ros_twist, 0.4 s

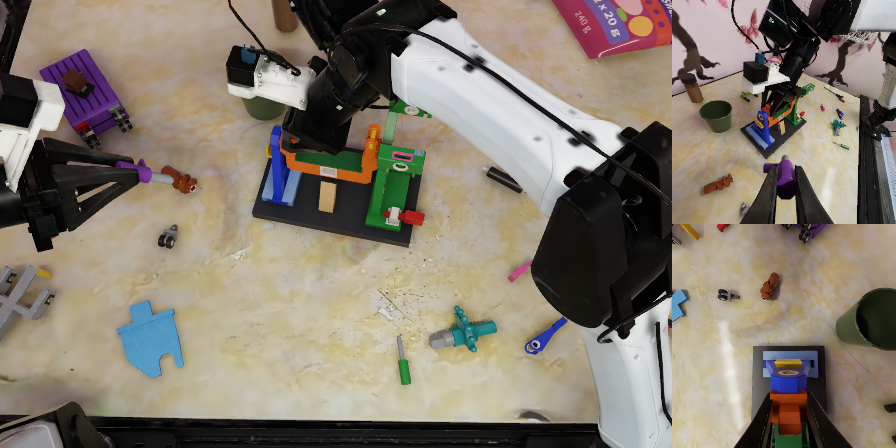R 377 72 130, 8 51 -86, 98 -20 -3, 28. L 264 231 236, 41 -85 -32, -85 -49 20, 15. Camera -2 12 712, 41 1 -91, 1 -100 -1

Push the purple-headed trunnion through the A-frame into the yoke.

right_twist: {linear: {x: 0.000, y: 0.000, z: 0.000}, angular: {x: 0.00, y: 0.00, z: 0.00}}
right_gripper: {position: 0.000}
left_twist: {linear: {x: 0.081, y: -0.007, z: -0.013}, angular: {x: -0.35, y: 1.21, z: 0.25}}
left_gripper: {position: 0.000}
